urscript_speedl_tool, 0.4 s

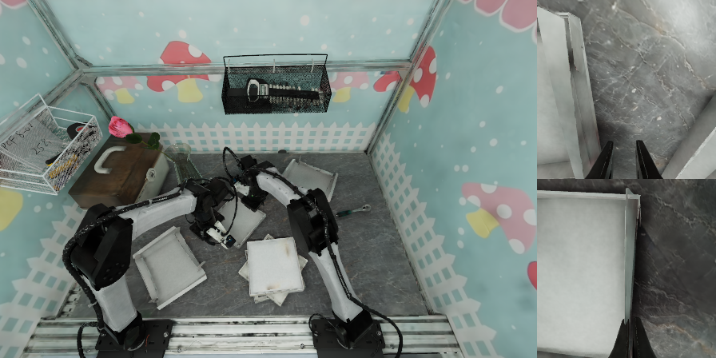R -62 766 474, -17 98 11, 55 0 83, 3. L -206 752 342, -2 100 -3, -60 -4 -80, 17. Camera 796, 0 78 62, 100 0 0

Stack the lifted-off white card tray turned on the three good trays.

speedl(in_tool([-0.004, 0.004, 0.000, -0.01, 0.00, 0.00]), a=5) # right
rq_move(255) # right
speedl(in_tool([-0.001, -0.045, -0.002, 0.02, -0.01, 0.00]), a=5) # left
rq_move(209) # left
